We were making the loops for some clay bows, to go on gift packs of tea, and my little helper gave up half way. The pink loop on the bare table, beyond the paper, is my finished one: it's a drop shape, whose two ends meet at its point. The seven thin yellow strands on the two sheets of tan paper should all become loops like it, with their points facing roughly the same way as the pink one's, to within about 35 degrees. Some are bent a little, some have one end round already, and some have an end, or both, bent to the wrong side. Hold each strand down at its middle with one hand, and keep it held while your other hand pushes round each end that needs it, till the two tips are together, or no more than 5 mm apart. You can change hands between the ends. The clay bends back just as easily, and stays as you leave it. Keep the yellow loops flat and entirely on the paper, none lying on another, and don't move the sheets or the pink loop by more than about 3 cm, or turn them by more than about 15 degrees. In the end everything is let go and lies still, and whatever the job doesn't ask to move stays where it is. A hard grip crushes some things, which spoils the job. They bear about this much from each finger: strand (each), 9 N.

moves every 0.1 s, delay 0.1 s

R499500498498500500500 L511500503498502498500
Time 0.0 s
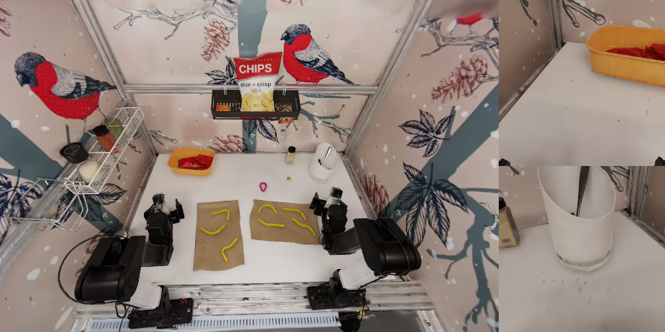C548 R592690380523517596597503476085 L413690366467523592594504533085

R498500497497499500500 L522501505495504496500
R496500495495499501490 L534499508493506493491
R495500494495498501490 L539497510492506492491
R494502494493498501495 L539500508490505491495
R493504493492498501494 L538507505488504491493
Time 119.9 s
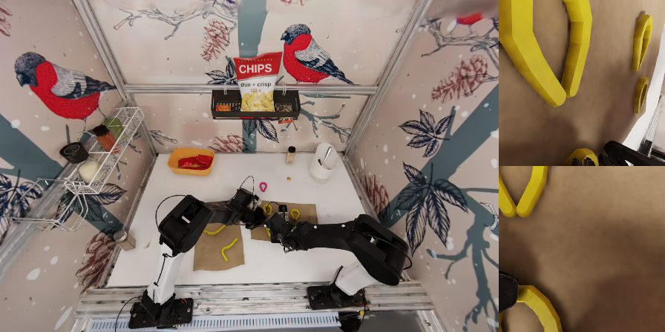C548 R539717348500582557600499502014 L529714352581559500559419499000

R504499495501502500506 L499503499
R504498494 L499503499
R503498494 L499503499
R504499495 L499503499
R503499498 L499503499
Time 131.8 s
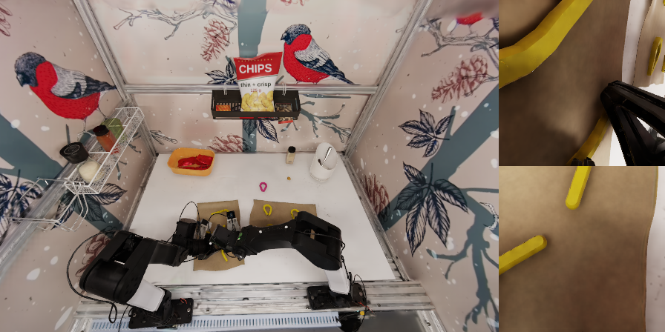C548 R489717341484581557596500528000 L481714327577559523557419516000

R505498493 L499503498
R507500489 L499503498
R507500485 L499503498
R505500484 L499503498
R501499483 L499503498
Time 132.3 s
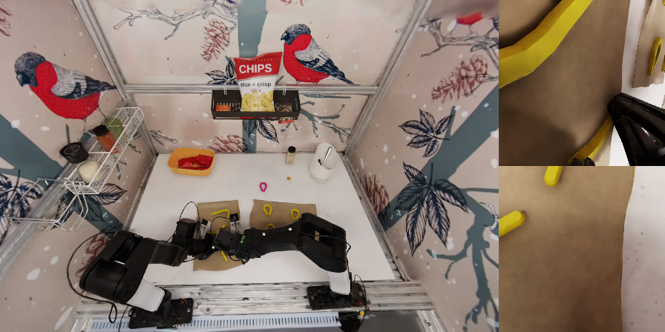C548 R494717338486582556596497527000 L481714327577559523557419516000

R500500482 L499503498
R498500482 L499503498
R497500482 L500503497
R496499483499500502514 L500503498
R496499484499500502507 L499503498
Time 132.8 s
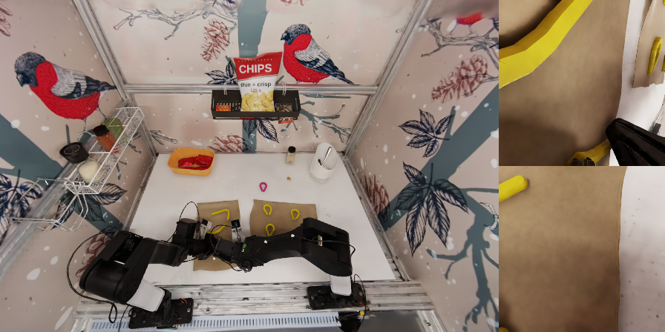C548 R495717332486581557596497527001 L481714327577559523557419516000

R496499485499500502510 L499503498
R494500486 L499503498
R495499488499500502516 L499503498
R494498489498499503512 L499503498
R494499490498499503517 L499503498
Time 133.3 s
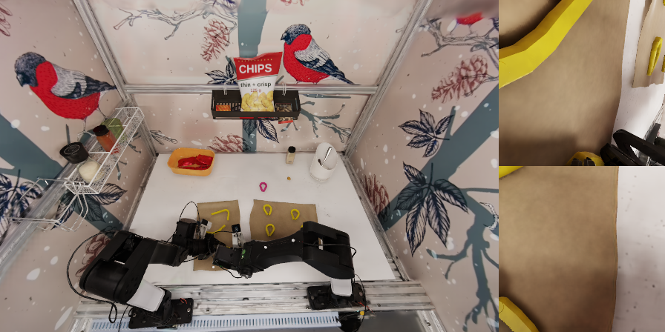C548 R496717327488581558596495526020 L481714327577559523557419516000

R494499490498499503511 L499503498
R495499490498499503506 L499503498
R495499488498498504500 L499503498
R497499488498498504500 L499503498
R497498489499499503500 L499503498
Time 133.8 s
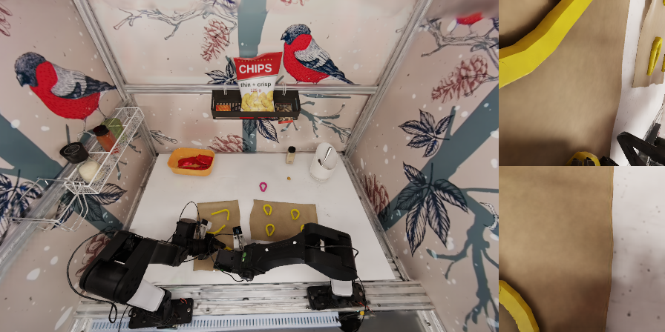C548 R497717325488581557596496526034 L481714327577559523557419516000

R495498492499499503500 L500503497
R493498495499499503500 L500503498
R493498497499499503540 L499503498
R492498497499499503540 L499503498
R490499497499499504526 L499503498
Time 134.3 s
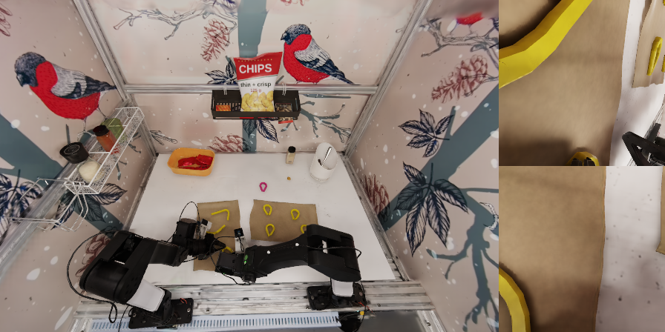C548 R499717323489581557596494526064 L481714327577559523557419516000

R489499497499499505507 L499503498
R489499497499499505500 L499503498
R491499498499499504500 L499503498
R495499500 L499503498
R498499501 L499503498
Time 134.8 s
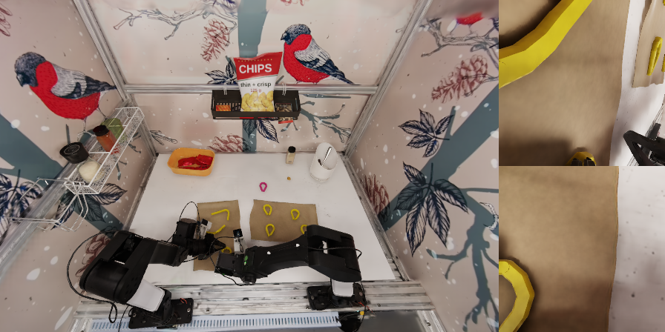C548 R497717322486582556596498527080 L481714327577559523557419516000

L499503498
L499503498
L499503498
L499503498
L499503498
L499503498
L499503498
L499503498
R500498501501500499460 L500488498
R500496501501500500460 L501473498
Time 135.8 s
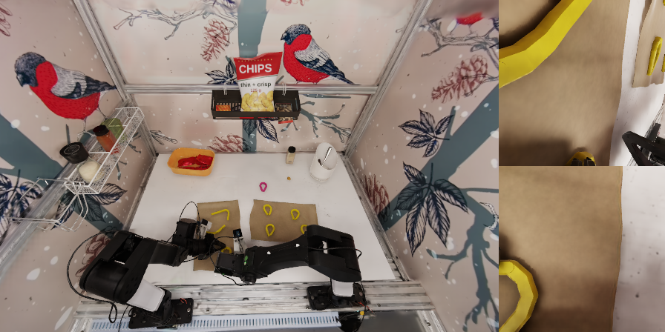C548 R496717322485582556596499527071 L481714327577559523557419516000

R500496501501500499460 L502465499
R500478501501500499460 L505455506
R500460501501500500468 L506449511505500498500
R500448501501500500492 L506459511505500497500
R502445501 L505470510505500497500
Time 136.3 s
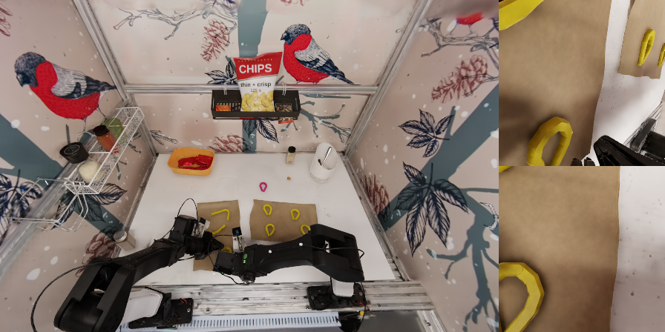C548 R496711322485582556596499527000 L480705324575563520560423521000

R506465500 L505481509504500497500
R510486499500500495500 L506481511506500496500
R511499499500500495500 L507478515509501495500
R508500499500500496500 L508477517510501495500
R498497506500501498500 L503477524511502495500
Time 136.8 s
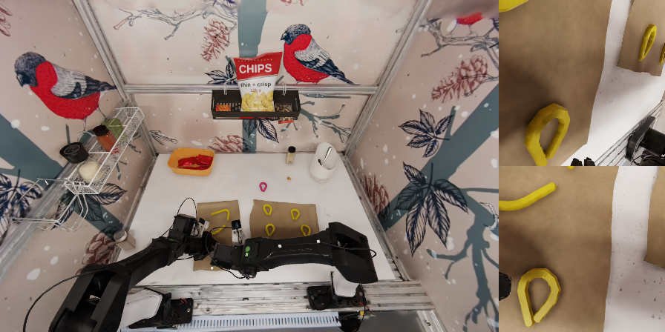C548 R495700322484581556596500527000 L480704322574565518561424524000

R491495512500502498500 L497480528510503495500
R478495522501504499500 L487491530507506497500
R472501529500505498500 L479503527504508498500
R479507527500504497500 L482508517502510499500
R481508527500504496500 L482508513502511498500
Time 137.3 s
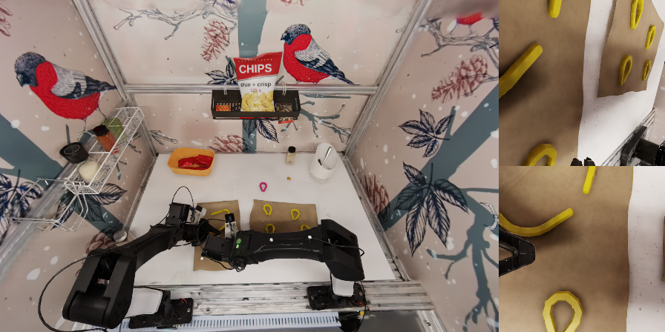C548 R487697328485581557597502523000 L475701335575562522560422517000

R480506526500504496500 L482507512502512498500
R478505525500504497500 L482507512501510498500
R482510522500503497500 L486511507501510498500
R488514517500502497500 L491514501500509497500
R489515514500502497500 L493515500499507497500
